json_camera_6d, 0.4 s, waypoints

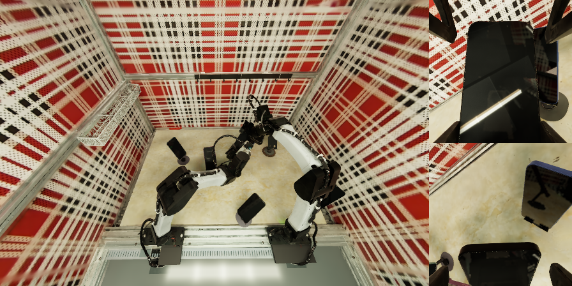R 192 -46 760, -23 12 97, 83 54 13, 93. L 140 35 766, 22 -56 80, 83 53 14, 71. Camera 799, 0 -63 -77
{"right": {"position": [0.192, -0.046, 0.760], "rotation": [0.504, -0.833, 0.228, 0.832, 0.539, 0.129], "gripper": 0.093}, "left": {"position": [0.140, 0.035, 0.766], "rotation": [0.505, -0.633, -0.587, 0.834, 0.533, 0.143], "gripper": 0.071}}

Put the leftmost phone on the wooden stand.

{"right": {"position": [0.188, -0.042, 0.781], "rotation": [0.504, -0.832, 0.231, 0.832, 0.539, 0.128], "gripper": 0.094}, "left": {"position": [0.140, 0.035, 0.765], "rotation": [0.505, -0.633, -0.587, 0.834, 0.533, 0.143], "gripper": 0.031}}
